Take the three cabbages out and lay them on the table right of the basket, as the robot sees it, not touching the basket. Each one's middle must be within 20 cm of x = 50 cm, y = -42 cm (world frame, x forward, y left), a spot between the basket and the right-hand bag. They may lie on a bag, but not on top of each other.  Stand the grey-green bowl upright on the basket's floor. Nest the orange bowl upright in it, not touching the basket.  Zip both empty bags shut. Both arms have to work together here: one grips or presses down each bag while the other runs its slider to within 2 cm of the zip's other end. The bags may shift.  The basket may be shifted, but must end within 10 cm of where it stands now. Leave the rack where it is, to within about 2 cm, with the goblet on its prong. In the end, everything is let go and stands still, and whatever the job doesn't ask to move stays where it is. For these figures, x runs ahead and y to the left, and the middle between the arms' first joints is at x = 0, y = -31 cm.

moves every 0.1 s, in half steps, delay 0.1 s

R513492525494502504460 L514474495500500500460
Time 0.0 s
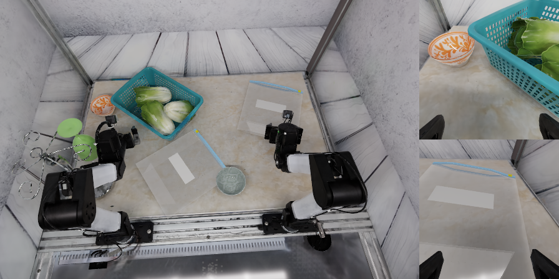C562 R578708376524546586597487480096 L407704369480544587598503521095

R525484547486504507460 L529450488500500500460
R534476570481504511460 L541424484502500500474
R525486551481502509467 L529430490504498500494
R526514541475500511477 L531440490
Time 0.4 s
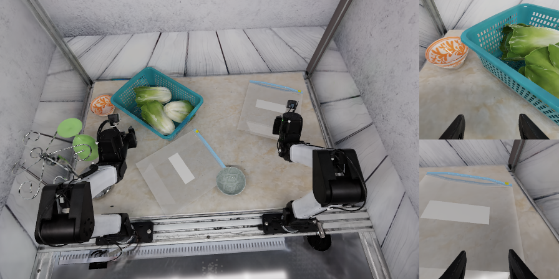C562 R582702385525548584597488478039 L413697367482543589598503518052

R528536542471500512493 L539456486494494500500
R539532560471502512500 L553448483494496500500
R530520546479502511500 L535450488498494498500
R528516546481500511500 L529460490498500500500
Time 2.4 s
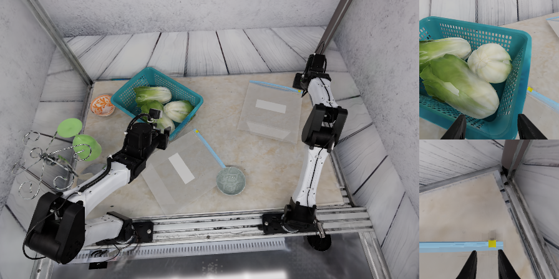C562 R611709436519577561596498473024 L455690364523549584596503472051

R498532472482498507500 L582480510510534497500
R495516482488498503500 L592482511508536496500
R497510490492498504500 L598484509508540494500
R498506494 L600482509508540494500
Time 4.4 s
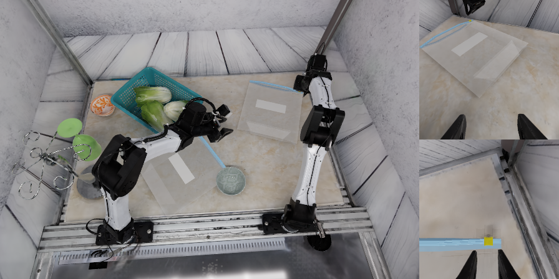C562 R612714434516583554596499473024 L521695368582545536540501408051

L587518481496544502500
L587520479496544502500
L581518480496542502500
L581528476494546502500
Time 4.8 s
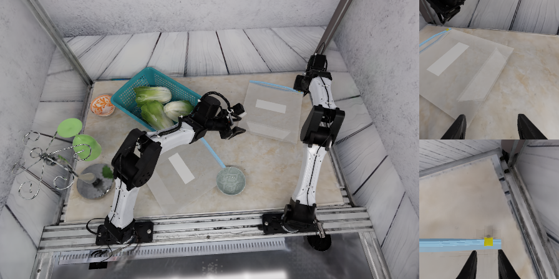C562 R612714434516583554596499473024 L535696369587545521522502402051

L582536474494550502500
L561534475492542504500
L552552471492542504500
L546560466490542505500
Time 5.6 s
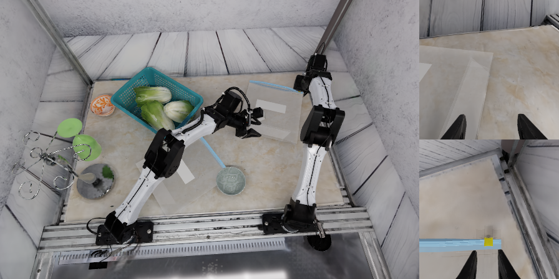C562 R612714434516583554596499473024 L553706369589545492490501400051

L499552480494510500500
L503550482496508500500
L503548482496508500500
L503544484496508500500
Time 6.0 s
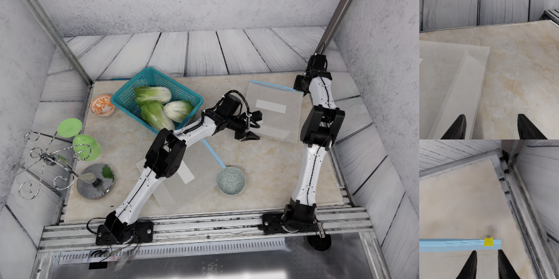C562 R612714434516583554596499473024 L552711368588546490489500401051

L503540484496508500500
L503540484496506500500
L501540484496506498500
L501534484494506498500
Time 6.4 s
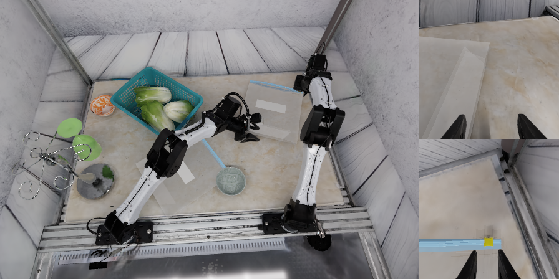C562 R612714434516583554596499473024 L552714368588546490489501401051

L503530484494506500500
L503524484494506500500
L503520484494506500500
L503520484494506500500
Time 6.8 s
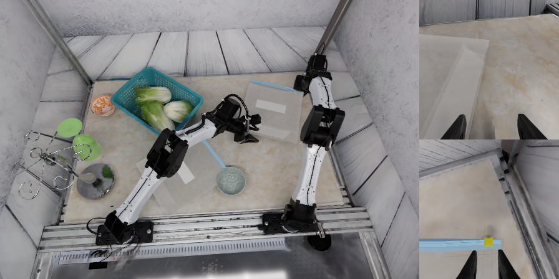C562 R612714434516583554596499473024 L552716368588546490489501401051

L503520484494506500500
L503518486496506500500
L503512490
L500502494
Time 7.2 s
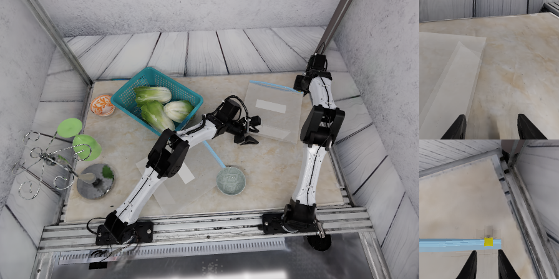C562 R612714434516583554596499473024 L552718366588546488487499401051

L500496498
L500494500
L500496502
L500496502
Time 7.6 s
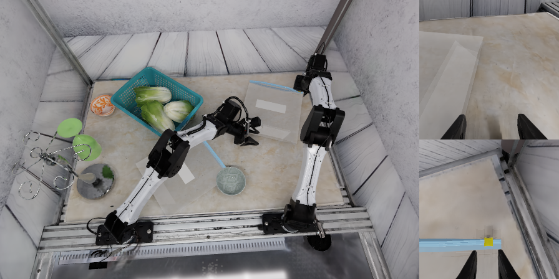C562 R612714434516583554596499473024 L552719366588546486486498401051

L500496502
L500496502
L500496502
L500496502
L500496502
L500496502
L500496502
L500496502
L500496502
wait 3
R504518508
R505532514
R507546516
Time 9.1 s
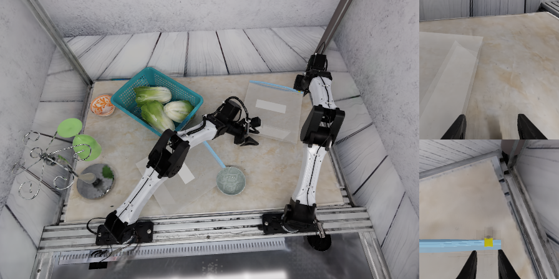C562 R612712435516582555596499473024 L552719366588546486486498401051

R504558508
R502574498492500502500
R502572496492500502500 L500496502
R502568498494500502500
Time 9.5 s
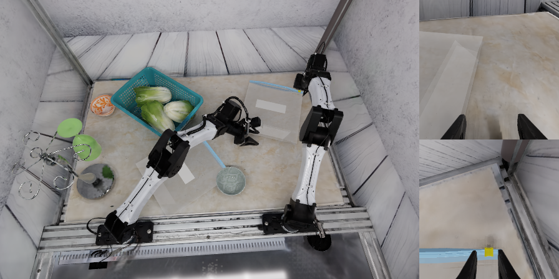C562 R613713437517580557596499473024 L552719366588546486486498401051

R502568494492500502500
R501576490490500501500
R501580488488500503500
R501582486488500503500
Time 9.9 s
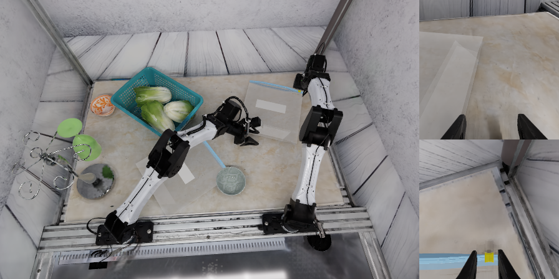C562 R613715439517579559596499473024 L552719366588546486486498401051

R501580488490500503500
R501572486490500501500
R501564488490500501500
R501558488490500501500
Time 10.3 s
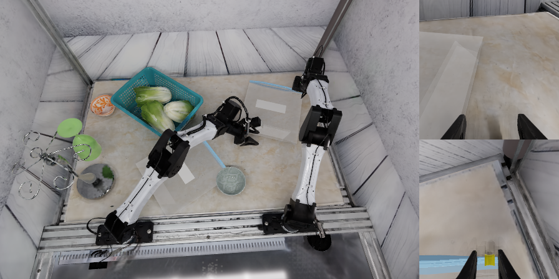C562 R613718438517580558596499473024 L552718366588546486486498401051

R501556488490500501500
R501554488490500501500
R501556488490500503500
R501552488490500503500
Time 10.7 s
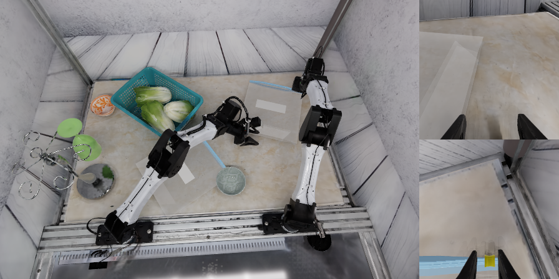C562 R613720438517580558596499473024 L552718366588546486486498401051

R501536490494500502500
R502514492
R502502494
R501502490
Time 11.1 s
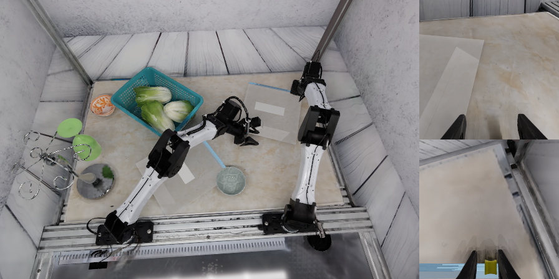C562 R613725438517581557596499473024 L552718366588546486486498401051

R499500488
R499500488
R499500488
R499500488
R498500492
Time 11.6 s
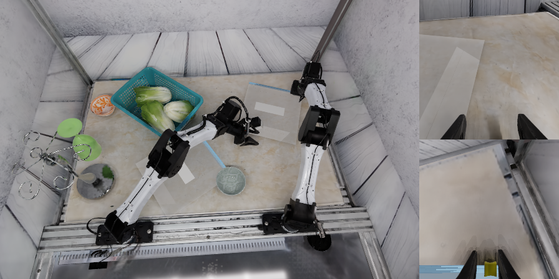C562 R613725438517581557596499473024 L552718366588546486486498401051

R500498494
R500498496
hold
hold
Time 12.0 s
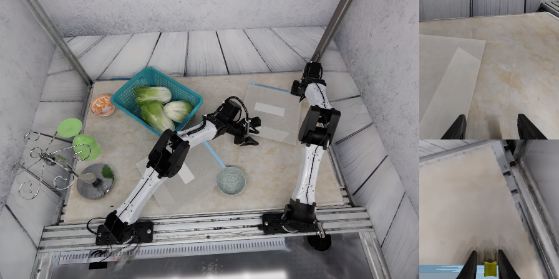C562 R613725437516581556596499473024 L552718366588546486486498401051

hold
hold
hold
R500498502500500500475
R500498502500500500475
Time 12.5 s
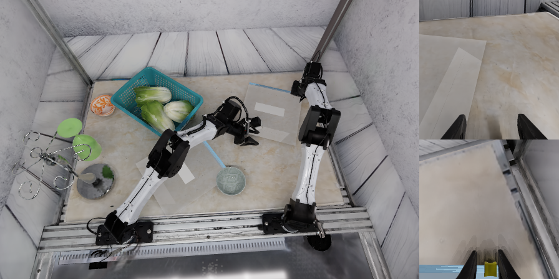C562 R613725437516582555596499473017 L552718366588546486486498401051

R500496504502500500490
R500496506502500500490
R500494506502500498490
R500496506
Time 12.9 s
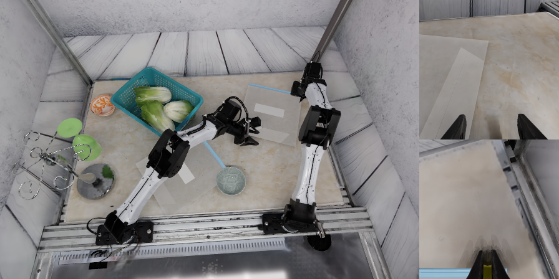C562 R613726436516583554596499473010 L552718366588546486486498401051

R500496508
R500498508
R500496508
R499496510
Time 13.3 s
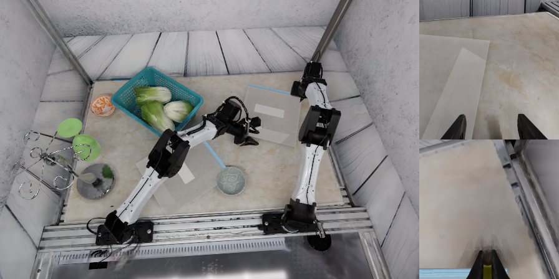C562 R613726436516583553596499473010 L552718366588546486486498401051

R499496510
R499496510
R501498510
R504498508
R502500506
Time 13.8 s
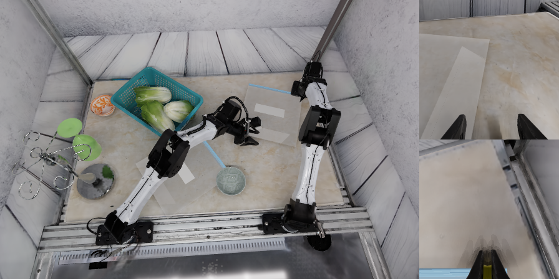C562 R613725436516583554596499473010 L552718366588546486486498401051

R502504504
R500506502
R500506500
R500506498
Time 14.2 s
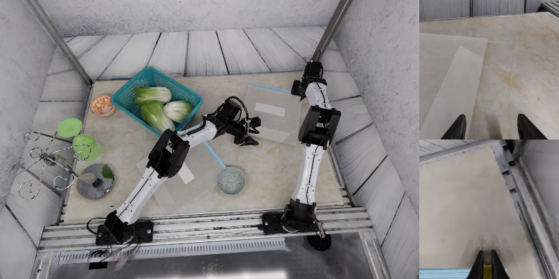C562 R613725437516582555596499473010 L552718366588546486486498401051

R500504498
R500504498
R498504498
R498504498
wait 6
R491496475492486504490 L500504500
R484488455484472503490 L500510500
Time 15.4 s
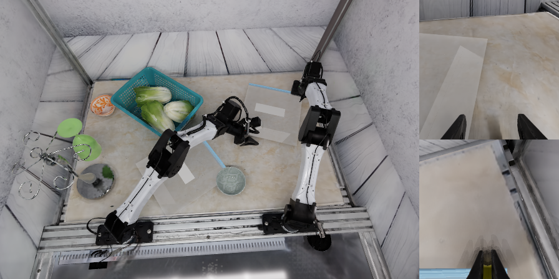C562 R613725437516582555596499473010 L552718366588546486486498401051

R472486428476458505490 L500526500
R465486406470452504490 L500544500
R472484422476462505490 L498560498
R481482447484474503490 L496580496496500504500
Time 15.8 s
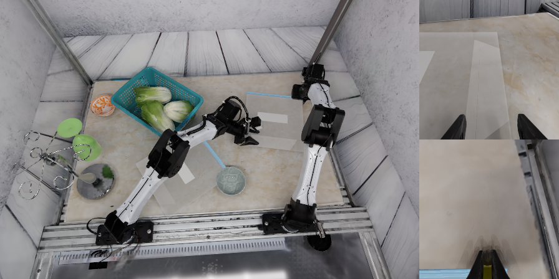C562 R610726430507586550599498488010 L553718366589545487486500401051

R488482471492486504490 L487602489489498511500
R489482475494490504490 L481620485485496517500
R489482477494494504490 L477626483483496521500
R491482477494494504490 L479612483483496517500
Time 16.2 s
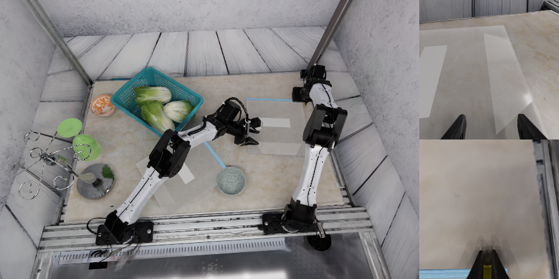C562 R609726427504588547600498495010 L553721367588545488486501401051

R495482484496496502490 L477608481483498517500
R496482492 L477602479483498517500
R500482500 L477604479483498517500
R502482506 L475606477481498519500
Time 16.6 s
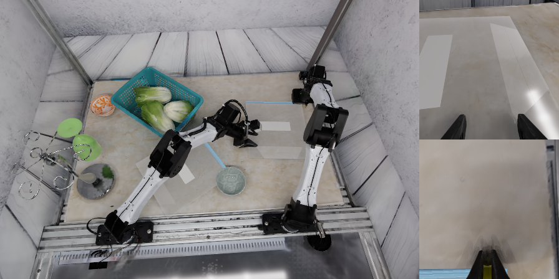C562 R608726423502590543600499498010 L552724366587547488487499401051

R504482508 L475612477481496521500
R504482508 L473616475481496521500
R501484510 L471622474479496523500
R501484510 L469624476479496523500
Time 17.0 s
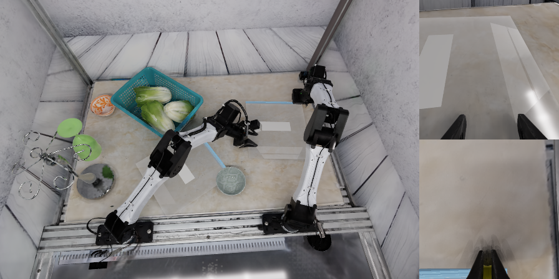C562 R608726423502590543600499498010 L552724366587547488487499401051

R502486508 L469624474479496523500
R502488508 L469624474479496523500
R502490508 L469624474477496525500
R500492508 L469626474477496525500
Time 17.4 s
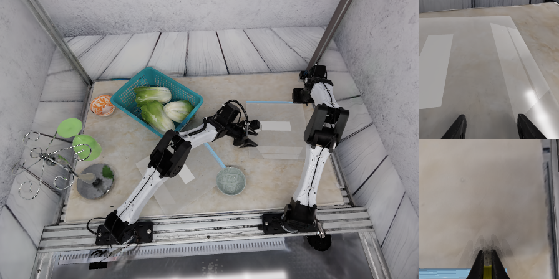C562 R608725423502590544600499498010 L552724367588547489487500401051

R500496508 L469626472477496525500
R500496506 L469622472477496523500
R500496506 L469622472477496523500
R500496506 L469620472477496525500
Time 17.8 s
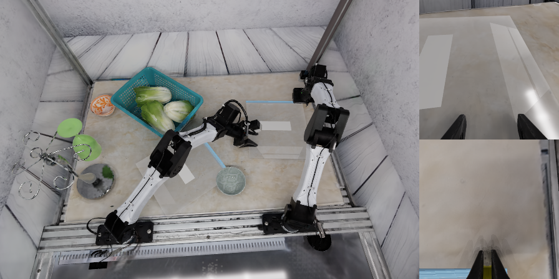C562 R608724424502590544600499498010 L552724367588546489487501401051

R500496506 L469622472477496525500
R500496504 L469618472475496525500
R500498504 L467618472475496525500
R500498504 L468618470475496525500
R500498504 L470616470475496525500
R500498504 L470616470475496525500
R498498504 L468618470475496525500
R498498504 L467616472475496525500
R500498504 L467616472475496525500
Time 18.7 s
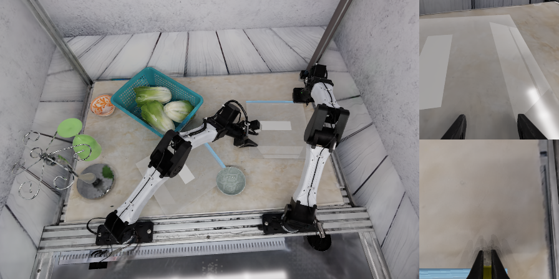C562 R608724424502590544600499498010 L553724367588546489487502401051

L468618470473496525500
R498498504 L468616470475496525500
L470616470475496525500
L470616470473496525500
L468616470473496525500
L468616470473496525500
R480500503 L468616468473496525500
R460500502 L468618468473496525500
R436502501 L468618468473496525500
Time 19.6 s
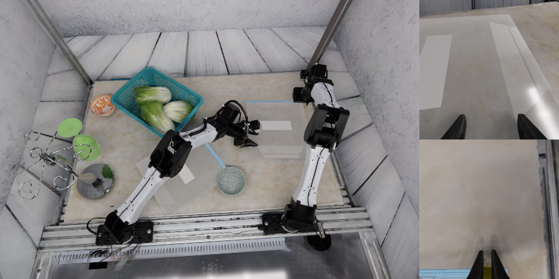C562 R608724424502589545600499498010 L553724367588546489487502401051

R410504499 L468618468473496525500
R422502494496504504490 L468616468473496525500
R416502491494506504490 L470614468473496525500
R413504487494508506490 L470616466473496525500
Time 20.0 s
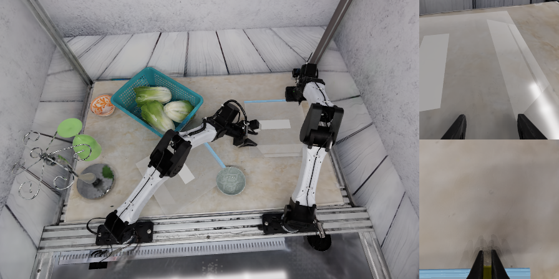C562 R599724427502588547600497501010 L552724368588546489487502401051

R433504484494510506490 L472616466475496525500
R423502484496510504490 L472616464475496525500
R417500485496510504490 L472616464475496525500
R435498486496510502490 L472616464473496527500
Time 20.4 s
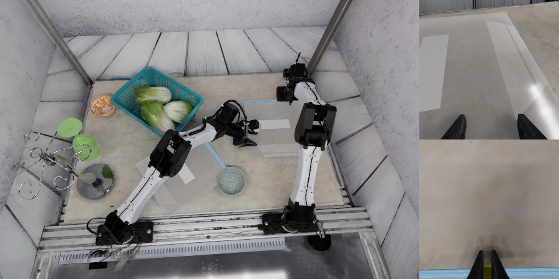C562 R588724427501589546600498501010 L552724368588546489487502401051

R427496488496508502490 L472616466473496527500
R421496488496510502490 L472616464473496527500
R439496489496510500490 L472616464473496527500
R430494490498510500490 L472616464473496527500
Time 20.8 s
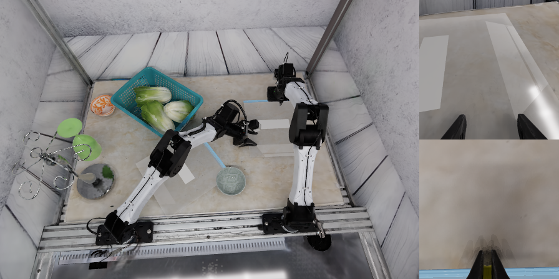C562 R577725427500589546600499501010 L552724368588545489487502401051

R424494490498510500490 L472616464473496527500
R442494491498510498490 L472616464473496527500
R434492492498510498490 L472616464473496527500
R428492494498508496490 L472616464473496527500
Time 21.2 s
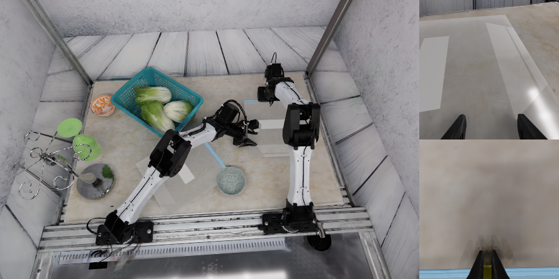C562 R566725426499589545600501501010 L552724368589545489487502401051

R446494495498508496490 L472616464473496527500
R438500499498508494490 L470620464472496529500
R432510498498508494490 L468624462470494528500
R448514499498508494490 L468626462470494530500
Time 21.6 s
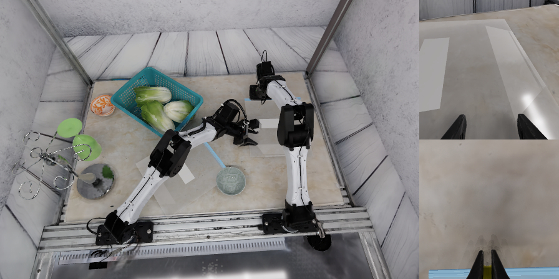C562 R556721426498589546600502500010 L553723368589544489486504401051

R444526499498508492490 L466628462468494530500
R448530499496508492490 L466630460468494532500
R450530501496508492490 L466632460468494532500
R466530500498508492490 L466630460468494532500
